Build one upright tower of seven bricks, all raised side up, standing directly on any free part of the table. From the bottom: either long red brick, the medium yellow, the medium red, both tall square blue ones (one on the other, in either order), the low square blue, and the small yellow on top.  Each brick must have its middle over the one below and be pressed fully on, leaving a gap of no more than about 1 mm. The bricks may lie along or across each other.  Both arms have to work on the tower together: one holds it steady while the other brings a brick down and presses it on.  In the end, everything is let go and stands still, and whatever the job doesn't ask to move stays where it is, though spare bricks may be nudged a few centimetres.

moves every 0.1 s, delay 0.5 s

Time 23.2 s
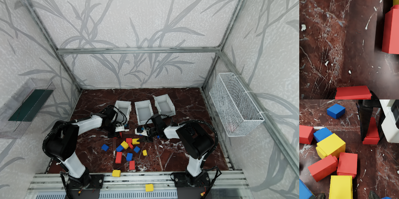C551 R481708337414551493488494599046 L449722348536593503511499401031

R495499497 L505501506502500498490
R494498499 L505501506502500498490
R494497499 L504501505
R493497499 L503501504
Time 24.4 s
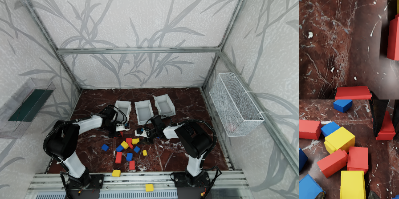C551 R482711334416553488487501599046 L451722349539592505510501401031

hold
R500503501 L499501501500500500521
R500506502501501500500 L500501501500500500521
R500509502 L500500501500500500519
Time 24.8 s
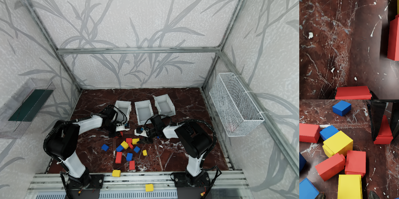C551 R481710335416552488486500599046 L451722349539592505510501401031

R500500500500500500500 L500500500
R500500500 L500500500
hold
hold
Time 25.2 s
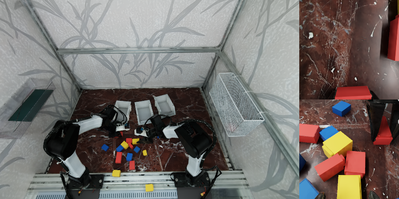C551 R481710335415552488486500599046 L451722349539592505510501401041

L499500498
L499500498
R501501499 L499500498
R501501499 L499500498
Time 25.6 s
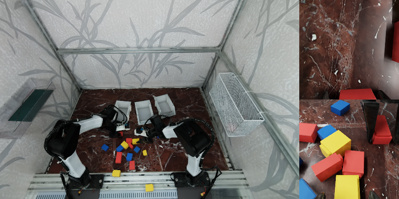C551 R480711336415552489487499599046 L451722350540592506510502401050

R502502498 L499499498
R502503498 L499497498499500500500
R502506498 L498495498500500497500
R502508498 L496493497500500494500
R503509498 L496492497500500492500
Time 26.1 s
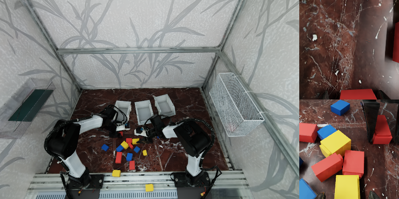C551 R480711336415552489487500599046 L451722350540592506510502401050

R503511498 L494491496501500489500
R503512498 L492491495501500487500
R503514498 L490490495501500485500
R503512498 L494490496501501488500
R503512497 L495489495502502487500
R503512497 L496489493502502485500
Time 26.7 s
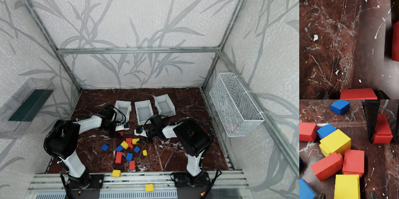C551 R480712336415552488487500599046 L451722350545589506510501401050

R504514497 L495489493502502482500
R504512497 L497489494502502486500
R504512497 L499488495502502486500
R503511498 L500488496502503484500
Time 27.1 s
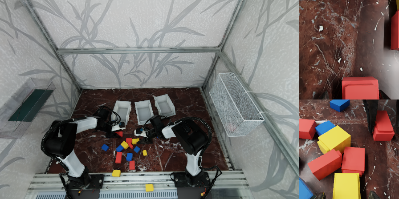C551 R480714336415552488486500599046 L448722350555583508512501401050

R504513497 L499488496503502481500
R504511497 L499487497503502479500
R504508497 L499487496504502478500
R504506497 L499486496503503479500
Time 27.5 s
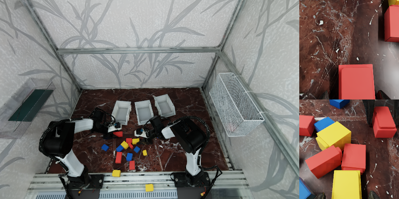C551 R480716336415552488486500599046 L446722349564576509513501401050

R504506497 L499486496504503479500
R504506497 L498486496504503479500
R503506498 L499486496503502480500
R502503499 L499488496502501483500
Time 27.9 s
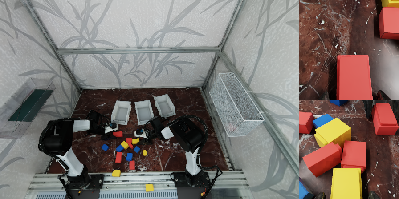C551 R480718336415552488486500599046 L444722349574566510513500401050

L500491497501501486500
L501493498501501490500
L501495499500501493500
L501495499500501496500
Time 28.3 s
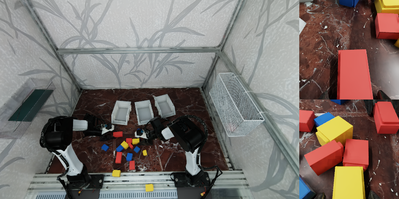C551 R480719335415552488486501599046 L442722348584552511512502401050

L500495499
L500495500
L499495500
L499495500
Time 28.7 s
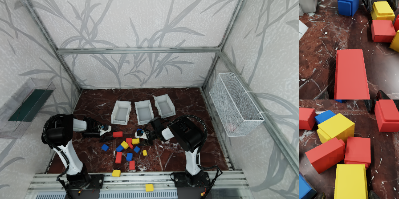C551 R481719335415552488486500599046 L442722348590542512512503401050

L499495500
L500495500
L500495501
L500496502
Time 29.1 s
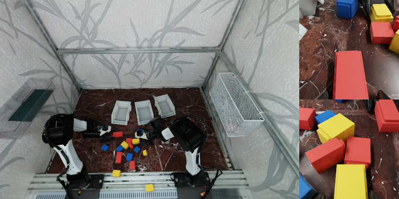C551 R481719335415552488486500599046 L442722348591540512512503401050

L500496502
L500496502
L500497501
L500497501
